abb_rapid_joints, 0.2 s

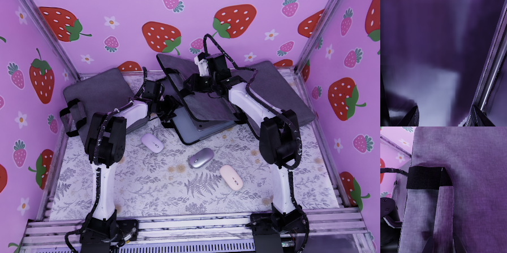R joints 24 124 106 -19 -25 28, 521 -1 186, 48 68 -55, 32 -72 -61, 20. L joints -19 132 93 -16 30 -59, 498 52 34, 32 -63 -71, 38 -60 70, 55. Camera -89 5 910, 49 -1 -87, -4 -100 -2
T_ROB_R: MoveAbsJ [23.9,123.8,105.7,-19.1,-25.4,28.5], vmax, fine, tool0;
T_ROB_R: g_MoveTo 19.6;
T_ROB_L: MoveAbsJ [-18.6,132.2,93.2,-15.6,29.6,-58.7], vmax, fine, tool0;
T_ROB_L: g_MoveTo 55.0;

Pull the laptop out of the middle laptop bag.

T_ROB_R: MoveAbsJ [23.9,123.8,105.7,-19.1,-25.4,28.4], vmax, fine, tool0;
T_ROB_R: g_MoveTo 0.0;
T_ROB_L: MoveAbsJ [-19.6,131.9,90.8,-9.6,29.3,-59.9], vmax, fine, tool0;
T_ROB_L: g_MoveTo 68.9;
